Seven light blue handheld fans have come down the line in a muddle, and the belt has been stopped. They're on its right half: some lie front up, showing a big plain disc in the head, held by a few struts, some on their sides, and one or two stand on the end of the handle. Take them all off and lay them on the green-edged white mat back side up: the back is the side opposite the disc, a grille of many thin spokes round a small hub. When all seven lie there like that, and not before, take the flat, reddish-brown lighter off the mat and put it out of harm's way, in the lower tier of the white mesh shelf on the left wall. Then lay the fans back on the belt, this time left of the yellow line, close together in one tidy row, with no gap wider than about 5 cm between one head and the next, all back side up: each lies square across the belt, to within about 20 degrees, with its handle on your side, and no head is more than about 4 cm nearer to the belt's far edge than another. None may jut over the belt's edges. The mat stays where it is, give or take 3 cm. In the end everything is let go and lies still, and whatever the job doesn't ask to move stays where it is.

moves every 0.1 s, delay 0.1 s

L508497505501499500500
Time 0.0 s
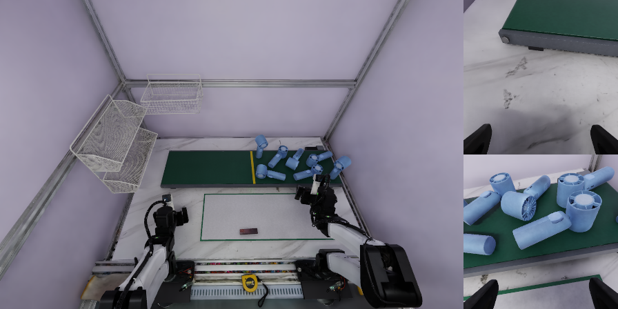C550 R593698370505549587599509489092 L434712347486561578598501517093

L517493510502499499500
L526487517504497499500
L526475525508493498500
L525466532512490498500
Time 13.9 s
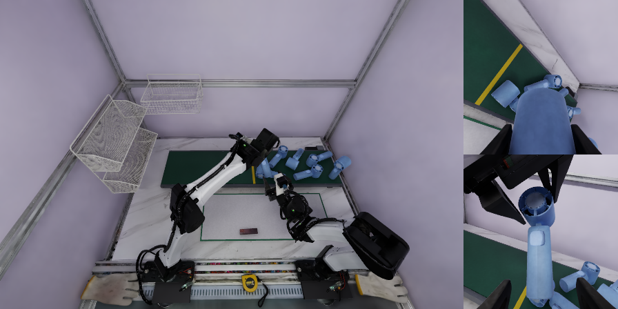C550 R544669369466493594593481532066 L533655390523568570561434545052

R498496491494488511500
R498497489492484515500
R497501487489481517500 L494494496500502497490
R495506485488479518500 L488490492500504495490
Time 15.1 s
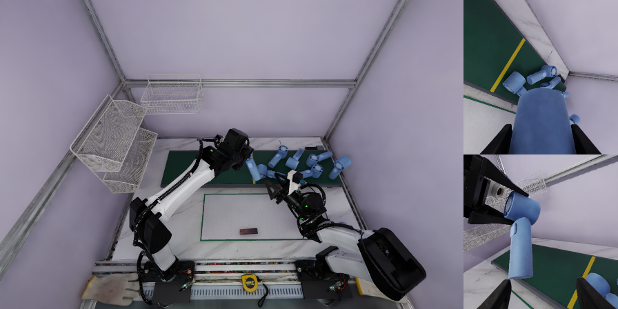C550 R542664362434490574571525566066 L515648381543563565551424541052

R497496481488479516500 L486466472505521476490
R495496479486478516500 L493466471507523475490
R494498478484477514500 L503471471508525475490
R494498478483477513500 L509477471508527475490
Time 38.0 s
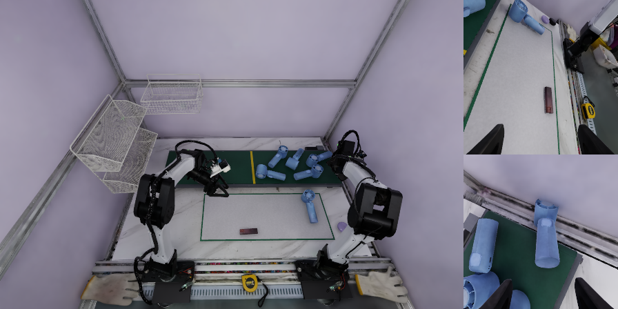C550 R636691391545579542547520414063 L498682354584545471502444417068

R506505499499503499500
R505504499
R504502500
R502499501
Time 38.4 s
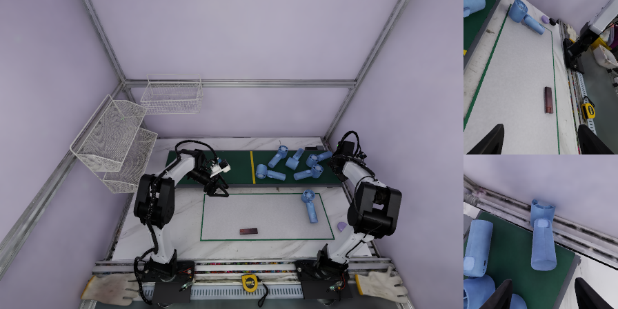C550 R637692391546579541546518413063 L498682355584545471502444417068

R502498501
R501498501
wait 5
R500498501
hold
hold
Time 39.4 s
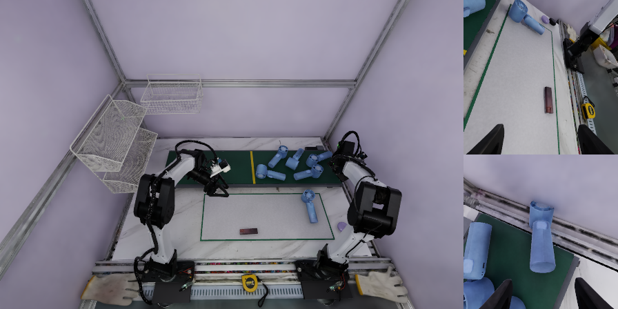C550 R637692391547579540545518413063 L498682355584545471502444417068

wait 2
R504508504 L502499505497497500500
R508517508 L503498510494493500500
R514528514 L506496517488488501500
R517534518500499501500 L508495522483484501500
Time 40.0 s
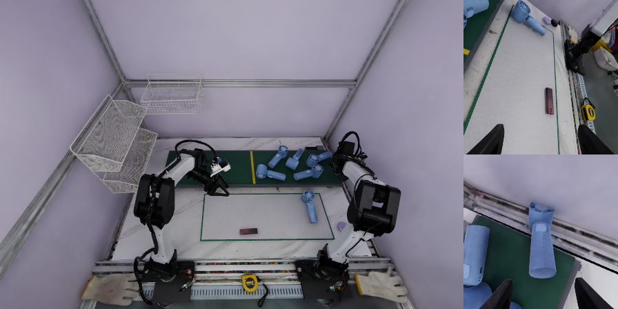C550 R639695392547579539544518412063 L498682356585545473505442419068

R511522515 L507494518486487499500
R508514515502497501500 L508494520485486499500
R506508515503496500500 L509494522483484499500
R504506513503496500500 L510493526481481499505
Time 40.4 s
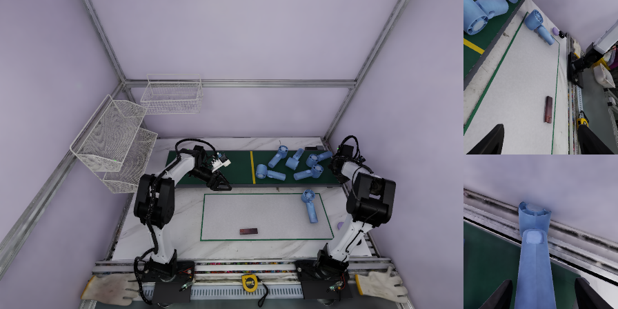C550 R644704394547580537542516411063 L500681360587544478515434427068

R502507508501497501500 L511492527480480499505
R498504504500497501500 L511491527479481498507
R497502504500497501500 L511491525478481497505
R497501504500497501500 L511491525477482496507
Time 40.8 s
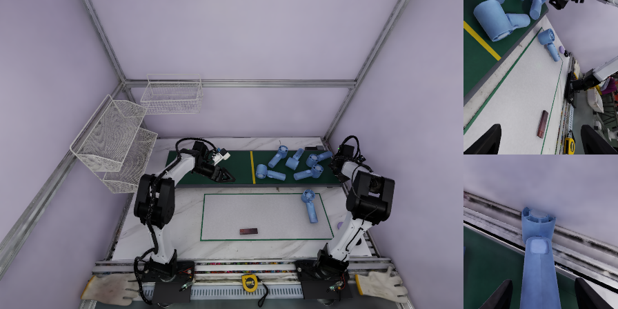C550 R646705397547579539542518411063 L502679369590542488530421446075

R497502503500497501500 L511492526476482495505
R497502502 L512493526476483495505
R498502501 L512494527476483494500
R498502500500499500460 L512496527475484493500
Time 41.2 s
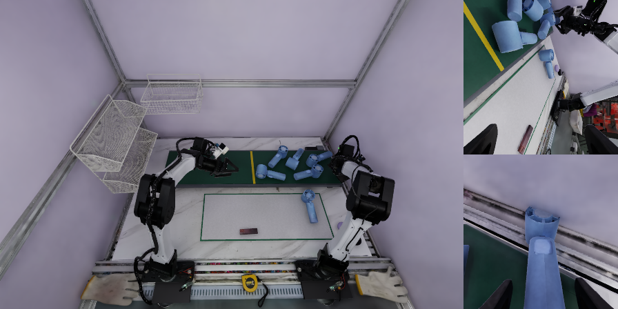C550 R645705398546579540544519412063 L505676377592538496535412469081

R499502500500500500460 L511495528475484492500
R499502499500500500477 L511495527476485491500
R499502499499500500487 L511495527476486490500
R499502499499500500487 L511495526477487490500
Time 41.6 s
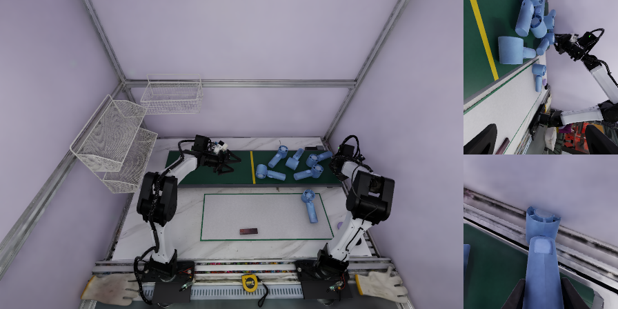C550 R645705398546579540545519412035 L508674385595532503532405496082

R499502499499500500487 L511496525477487490500
R498498499 L511495526478487490500
R498493499 L512494527479487489500
R497484498 L516496524482488491500
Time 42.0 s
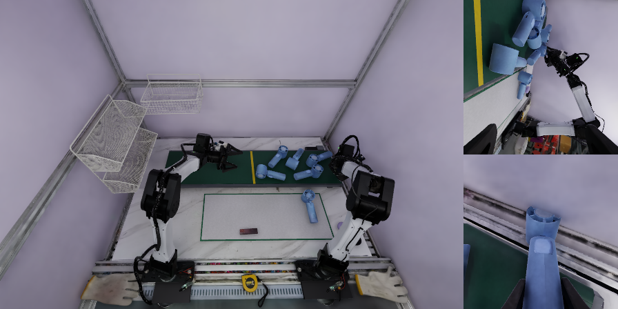C550 R645705398546579540545519412035 L511673392596525508523405522082

R497474498 L519497522486489493500
R496460497 L515496517493492495500
R496447498 L508494514498494497500
R497450499503500499490 L502492513502495498500
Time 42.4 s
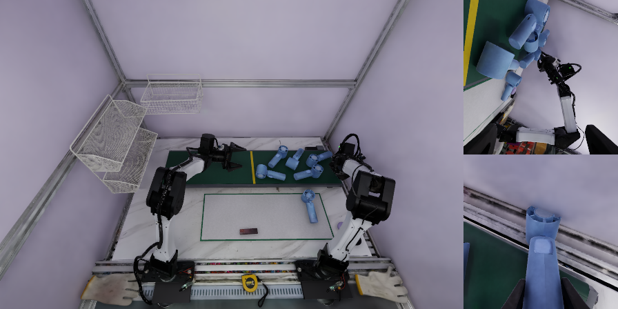C550 R645703397545582537544516412035 L516675396597522510516410539082

R495441500505500498490 L500492512503495499500
R493436499505500498490 L499493511504496499500
R493437499505501498490 L499494511504496499500
R491434499505501498490 L499495509504497499500
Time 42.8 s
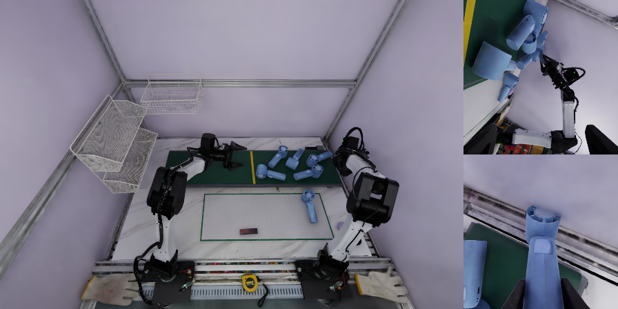C550 R644694397544582536545515412035 L517674397597521511515410540082

R489436496505501498490 L500497506503498499500
R478441493506501502490 L500499503
R468446490508500505490
R462450488510499508490
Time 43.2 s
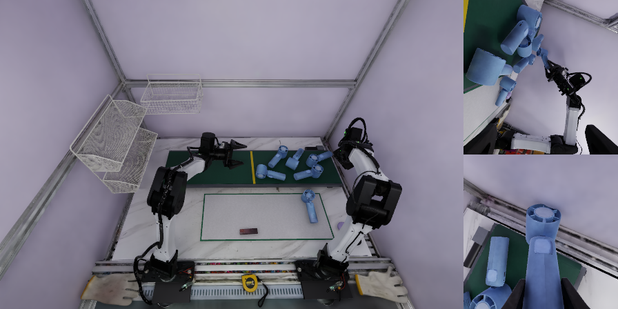C550 R640682398542582538546517413035 L517672399597520514513408538082

R457454489512499510490
R455458490514499512490
R454464490513498513490
R453471488513498515490
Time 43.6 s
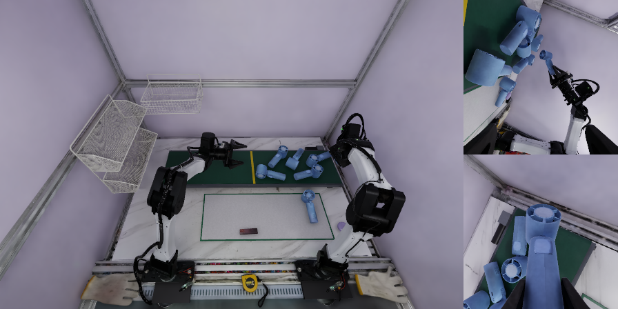C550 R627673396533582546547528416035 L517672399597520514513408538082

R452475488512498516490
R455477489512498515490
R454475491513497516490
R453475492515497516490
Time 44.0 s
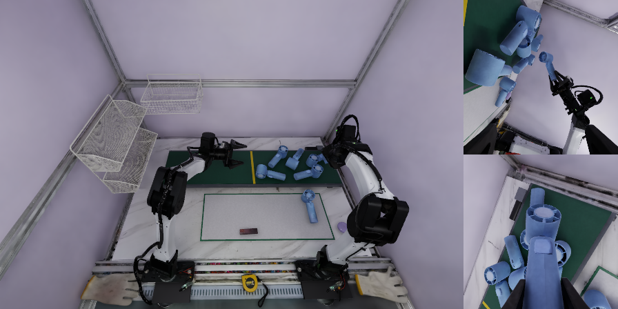C550 R613670393519583553545540420035 L517672399597520514513408538082

R455474494515498515490
R454473496517498516490
R453472498518498516490
R456473499517498516490
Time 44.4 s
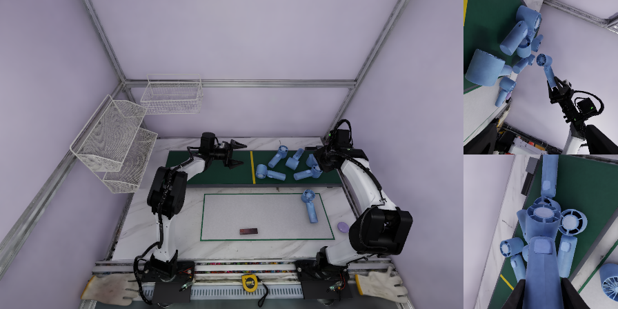C550 R599669389505581559541552425035 L517672399597520514513408538082

R455474499517497516490
R454474500518497517490
R456475500518498516490
R455474500519498517490
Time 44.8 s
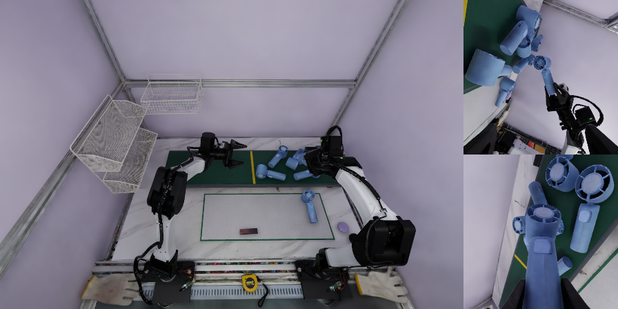C550 R585669387491576564536563431035 L517672399597520514513408538082

R455473502520498518490
R457473502519498518490
R456473502520498518490
R454473503520498519490
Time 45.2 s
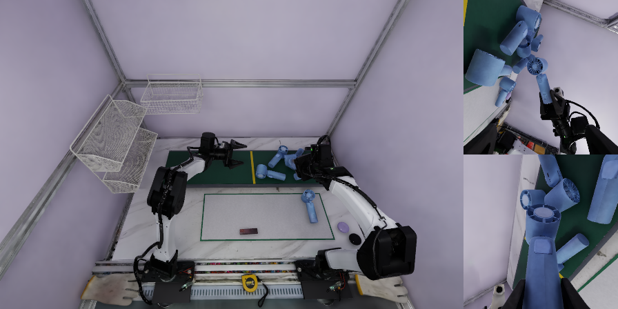C550 R572671384479569570529572437035 L517672399597520514513408538082

R457472503520498519490
R457471503521498520490
R456469504522498520490
R459467504521498519490
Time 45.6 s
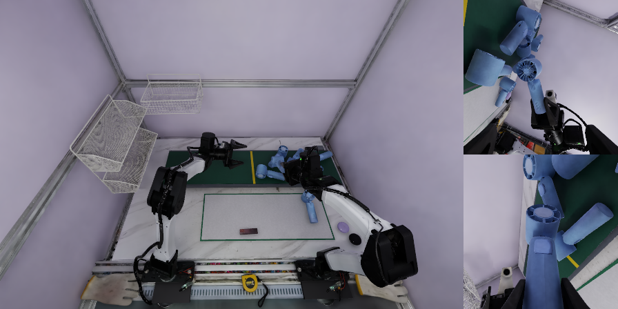C550 R558675382467560573521580443035 L517672399597520514513408538082

R462464505521499519490
R468464507521500518490
R472467507519501516490
R477470507517501515490
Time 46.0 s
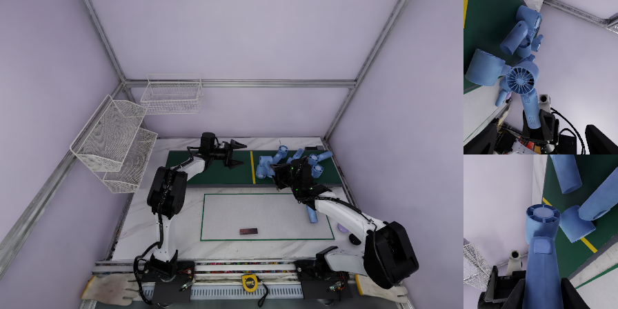C550 R547675380458550576513586451035 L517672399597520514513408538082

R483470507515502513490
R487471507514502511490
R488471506513502510490
R488472505512501509490
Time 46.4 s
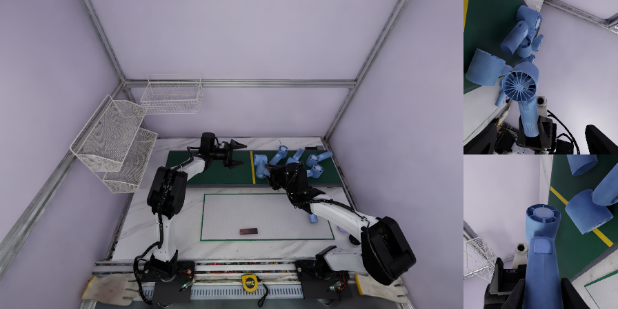C550 R541675381454541579506590457035 L517673399597520514513408538082

R489474504511501509490
R489475503511501509490
R489476503511501509490
R491476503510501508490
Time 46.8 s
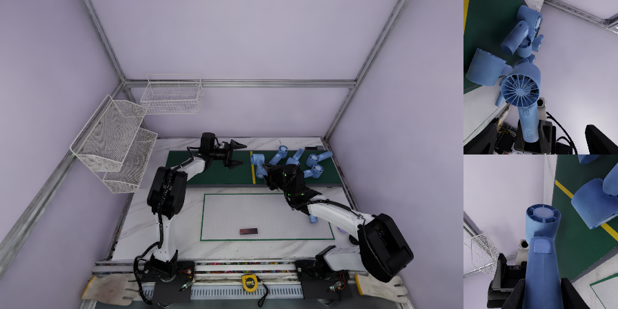C550 R538674381452537579503591459035 L517673399597520514513408538082

R495475504510501507490
R497473504510501507490
R498474504509501506490
R498475504509501506490
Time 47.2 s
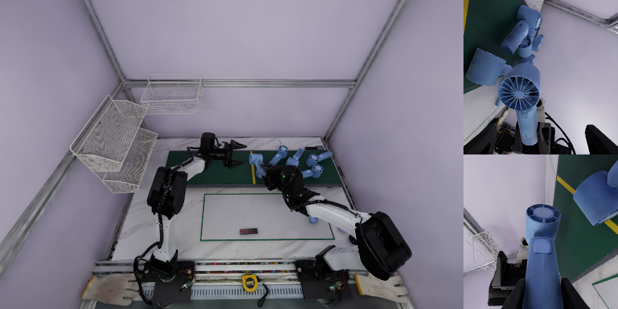C550 R536674381451535580501592461035 L517673399597520514513408538082

R499476503508501506490
R499478503508501505490
R499482502506501504490
R499486501505501503490
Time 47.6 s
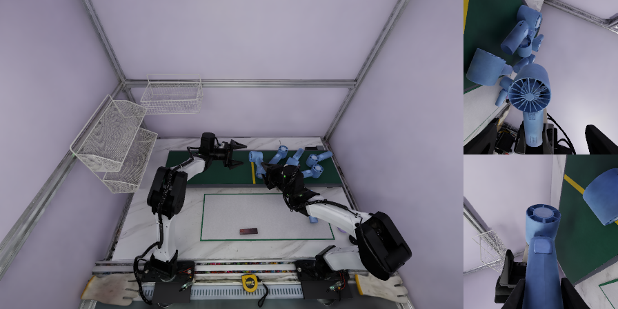C550 R536671381451530581498593464035 L517673399597520514513408538082

R500490499503500502490
R500493499
R500496499
hold
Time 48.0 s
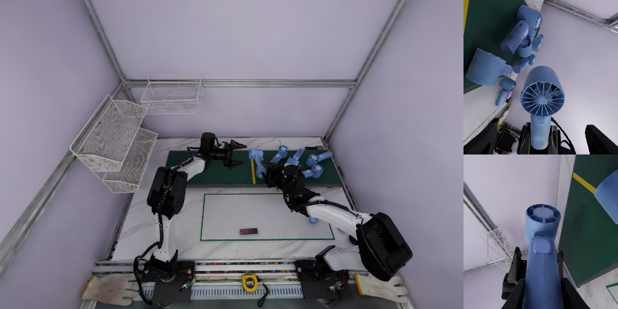C550 R536669382450526583496594467035 L517673399597520514513408538082

hold
hold
L509502503500501501500
L518504506501502501500
L529504510
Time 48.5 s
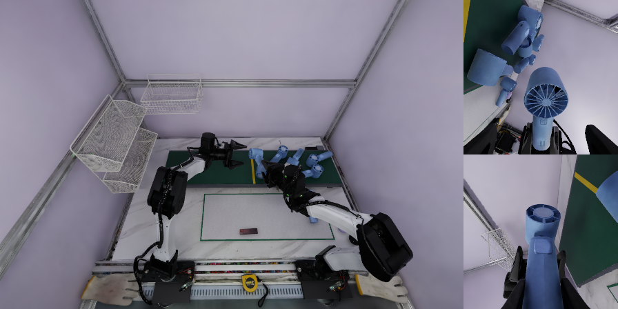C550 R536668382450526583496595468035 L518674399597520514514409539082

L539500511503502501500
L536494510503500500500
L529492510503498500500
R494500496500496500490 L522492506
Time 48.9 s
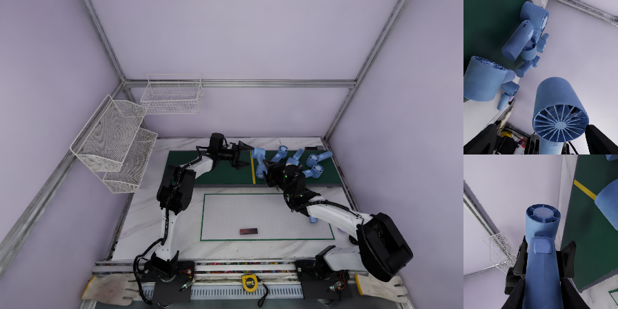C550 R538668383454526585495595468035 L526678401597522510516409538082

R492500495500495500490 L518492504
R490499494500494501490 L515491503
R489499494500494501490 L514490503
R489498494500494501490 L514490503
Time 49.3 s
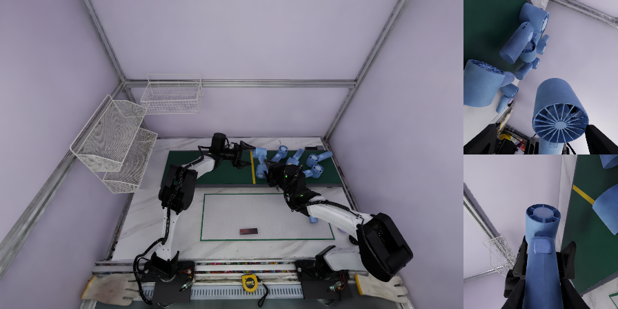C550 R539669383456527586495595468035 L528678402597522511516409538082

R490498494500494501490 L514490503
R490499494500494501490 L514490502
R490499494500494501490 L514490502
R490499495500494501490 L513491501502500499460
R490499495500494500490 L512492500502500499460
R490495496501495501490 L511495499501500500475
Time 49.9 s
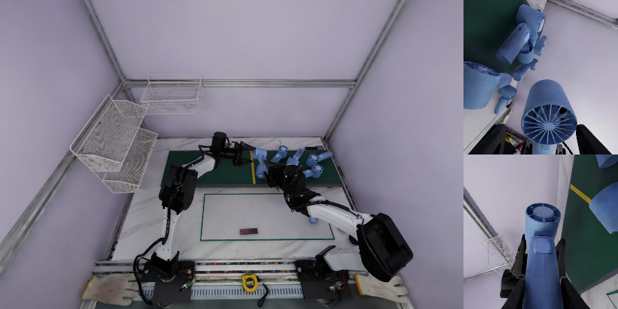C550 R539670383455528585496594466035 L529677403597522512515409538054

R491493497502496502490 L510496498501501500495
R491493497502496502490 L509495498
R491492497502496502490 L508495497
R491492498502496502490 L508495497
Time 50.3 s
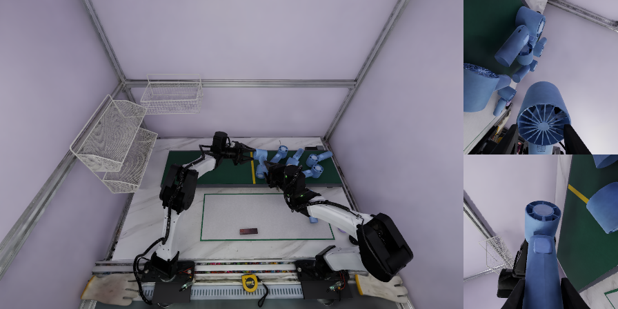C550 R539670383455529585496594466035 L529677403597522513516409539040

R491492498502496502490 L507495497
R491492497502496502522 L507495496
R491492497502496502522 L507495496
R499494499502500501516 L504495498
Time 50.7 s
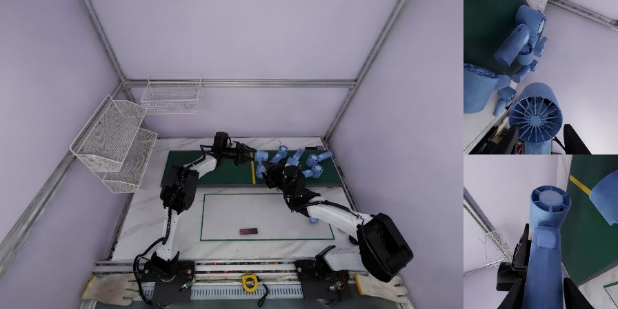C550 R534669380447527580497594467047 L532677402597522512516409538040

R520502510500510498500 L493494505
R530505504498513496500 L479499515502497501500
R537505495497514495500 L471505520502496503500
R546512498495512488500 L465509507503496511500
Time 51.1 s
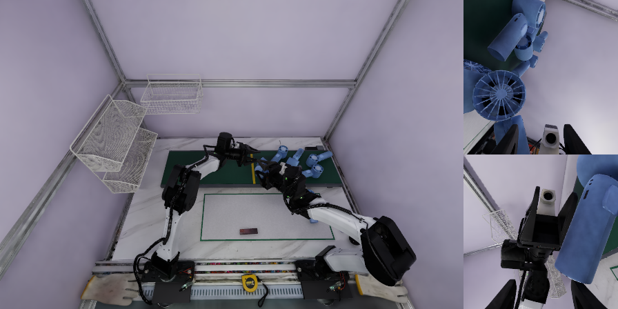C550 R530662376439519577495596472055 L533676401597522511517409537040

R552526505491509480500 L463515490503497518500
R545539512488510479500 L473512484501498516500
R539545519486507475500 L471504475504498519500
R535541523487505473500 L466502471506497521500
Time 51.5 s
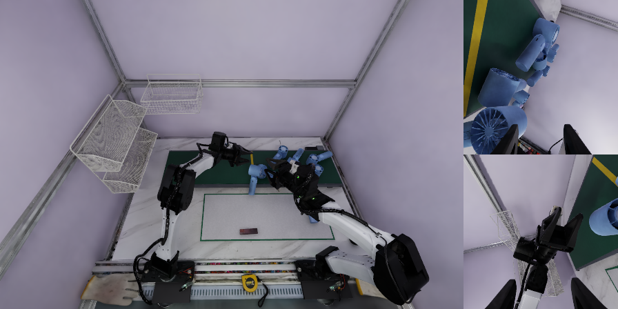C550 R538659374440522577502597474055 L525681402593534514527411536040

R532536523489506476500 L469503475504497518500
R535541526488506474507 L466506473504497520500
R535547526486504471507 L462511472504496523500
R535543524487506475500 L467513474501497520500
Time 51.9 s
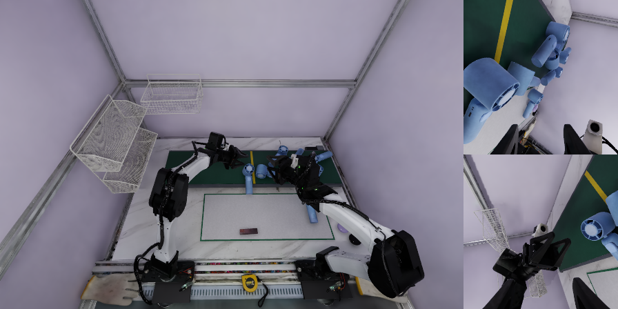C550 R541660379440532573519595474060 L518681396586548519541415532040

R537543524487505474507 L465510472502498522500
R538545523486503471507 L462510470503500524500
R541545530486502468509 L457513464502501528500
R544548530486502466506 L455513460501503529500
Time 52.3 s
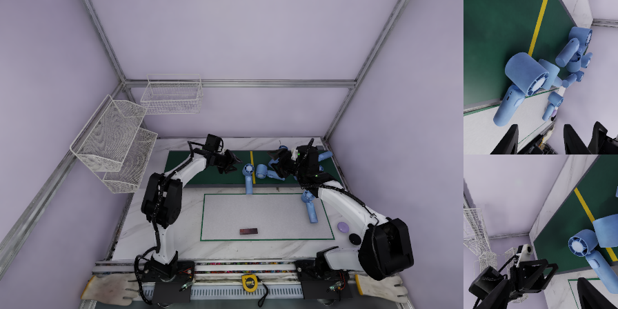C550 R545662387443544569537589474069 L510683389574564522557423530040

R545551526485501465509 L455514460501505530500
R546552524484501464506 L456517458499507531500
R547551523484501463506 L457518458498508531500
R549551522483501463500 L457517457497510531500
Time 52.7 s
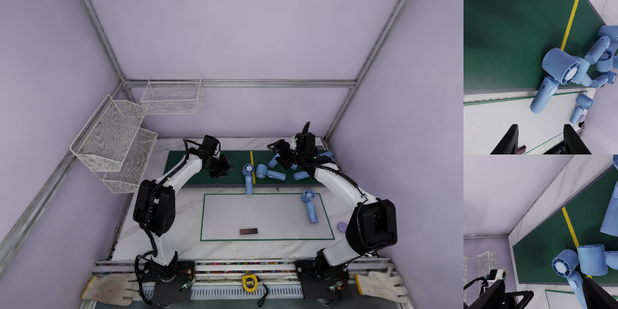C550 R549665398449557564559577477079 L499685382556580523575440526040

R552552520483502462500 L459516457496511531500
R554552518483502462500 L459515457496512531500
R555553516483502461500 L458516457495512531500
R556552515482501461500 L457516457495512531500
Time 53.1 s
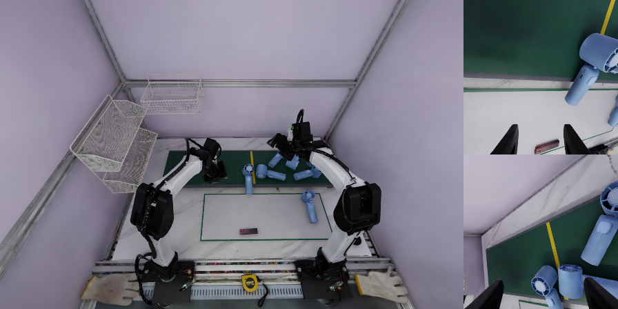C550 R553669408460570560578560482081 L490689374536592518590461518040

R557551514482501461500 L456522457495512531500
R559550512482501461500 L456528458495512531500
R554547501482504467500 L464522466496509524500
R553546498482504469500 L472524475497506517500
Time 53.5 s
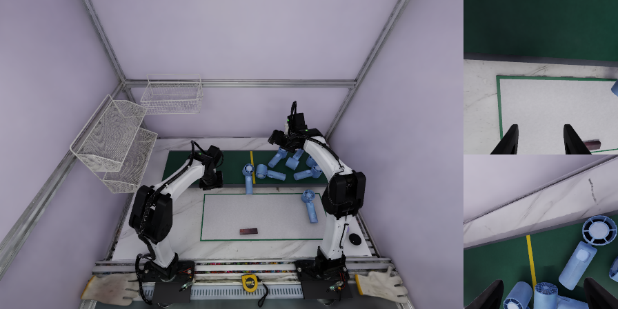C550 R557673418474579556591539488081 L482695365513598512599486508040

R552544496483505470500 L478524483499504512500
R551541500484505471500 L482527485499503510500
R549541496484506474500 L486522488499503508500
R547543494484507476500 L489518491499502506500
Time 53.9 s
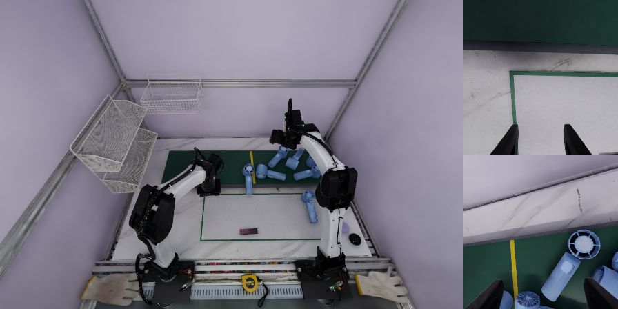C550 R561676423483583553597525492081 L478703362505599511600495504040

R546544492484508478500 L490517491499501505500
R545543493485508480500 L489518489498501505500
R544542492486508481500 L489517488497501506500
R543539491486508482500 L489516488496501506500
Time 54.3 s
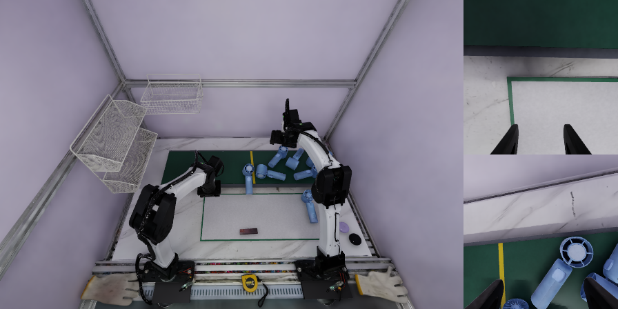C550 R562679425489585551598517494081 L478706362505599513600495503040

R542535490487509483500 L489516488496501506500
R542532489487510484500 L488518486495501506500
R541532487487510485500 L488517485495501506500
R541532487487510486500 L488515486495501506500
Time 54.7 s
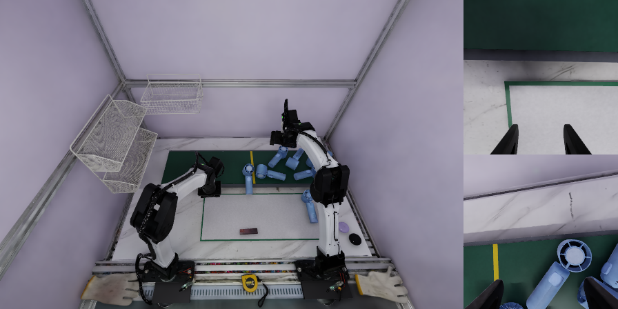C550 R563681426490585551599514495081 L478708363505599514600495503040

R541532486487510486500 L488514486496501506500
R540533486487511486500 L488512486496501506500
R537530486488510487500 L487512485495501506500
R528521487490508488500 L488510485495501506500
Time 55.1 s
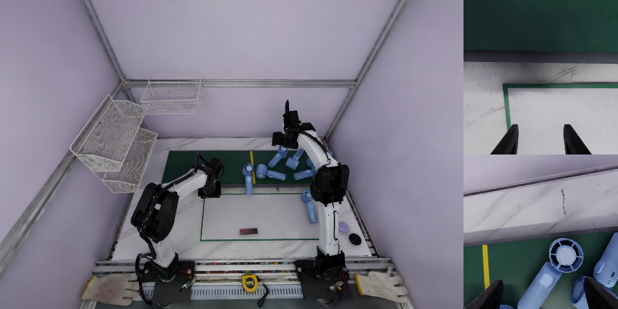C550 R567684426495588548599510492081 L478709363505599514600495503040

R518511488493505491500 L488510485495500506500
R511504491496504493500 L488510485495500506500
R507499496499503496500 L488510485495500506500
R503498498 L489508486495500505500
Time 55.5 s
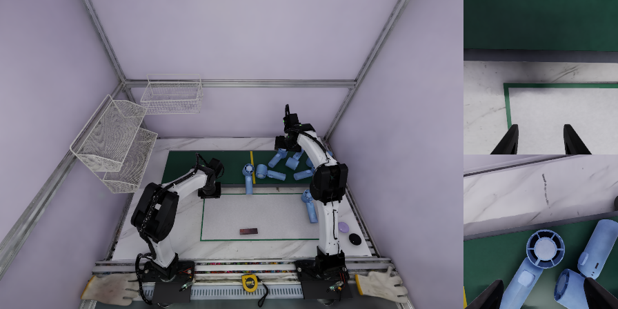C550 R573689423504591541599501487081 L478710363504599514600496503040

R500498500 L492505490497501504500
R499498500 L495502494498501502500
R498498500 L497501496
R498498500
